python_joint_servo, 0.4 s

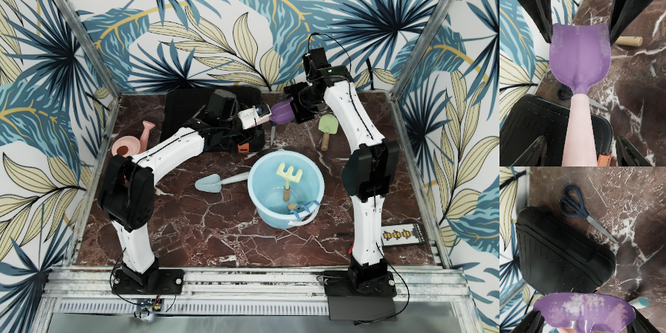R joints 16 126 129 -66 -17 81, 492 -117 200, 32 40 -86, -80 -37 -47, 70. L joints -31 108 84 -11 14 40, 445 -5 190, 54 -61 -58, -84 -37 -40, 62. Camera -141 -10 940, 50 2 -87, 1 -100 -2
right.servo_j([0.276, 2.198, 2.256, -1.159, -0.289, 1.413])
right.gripper.move(0.070)
left.servo_j([-0.540, 1.881, 1.462, -0.200, 0.251, 0.696])
left.gripper.move(0.062)

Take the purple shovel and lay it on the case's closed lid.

right.servo_j([0.275, 2.202, 2.256, -1.158, -0.289, 1.410])
right.gripper.move(0.052)
left.servo_j([-0.539, 1.887, 1.476, -0.188, 0.262, 0.693])
left.gripper.move(0.000)
